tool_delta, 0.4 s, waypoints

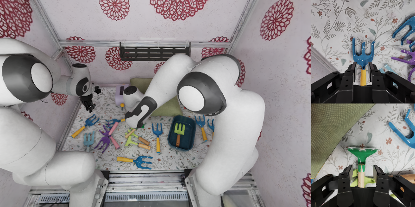R -120 800 471, 0 100 0, 76 0 -65, 40. L -447 740 546, -17 97 -15, 82 5 -56, 23. Camera 868, 1 78 63, 100 -1 0

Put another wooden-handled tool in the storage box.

R496493541500500502501 L500500500500500500499
